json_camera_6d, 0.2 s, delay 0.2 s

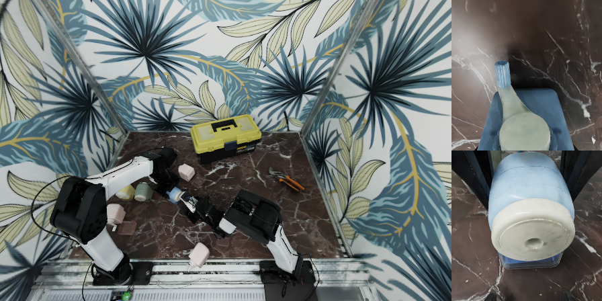R -186 250 797, -78 -15 61, 54 -65 53, 48. L -249 192 790, 8 65 75, 50 -68 54, 55. Camera 801, 1 -62 -78
{"right": {"position": [-0.186, 0.250, 0.797], "rotation": [-0.322, -0.741, -0.589, 0.542, -0.654, 0.527], "gripper": 0.048}, "left": {"position": [-0.249, 0.192, 0.790], "rotation": [-0.861, -0.337, 0.381, 0.503, -0.678, 0.537], "gripper": 0.055}}

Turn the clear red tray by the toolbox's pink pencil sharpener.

{"right": {"position": [-0.140, 0.232, 0.804], "rotation": [-0.547, -0.728, -0.414, 0.533, -0.684, 0.498], "gripper": 0.060}, "left": {"position": [-0.249, 0.185, 0.772], "rotation": [-0.851, -0.338, 0.402, 0.519, -0.656, 0.548], "gripper": 0.015}}
